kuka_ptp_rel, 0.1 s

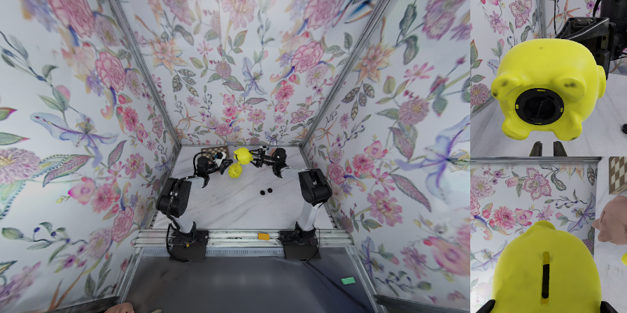R joints 14 110 62 46 -58 89, 427 -44 232, 30 95 -1, -2 -1 -100, 76. L joints -14 97 44 51 50 4, 388 83 226, 45 -89 -3, -89 -45 -5, 9. Camera -133 55 885, 65 0 -76, 0 -100 0

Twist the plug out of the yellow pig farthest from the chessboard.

R: GRIP(37.8)
L: PTP_REL {A1 -0.18, A2 0.57, A3 0.68, A4 -0.24, A5 0.12, A6 0.38}
L: GRIP(8.5)
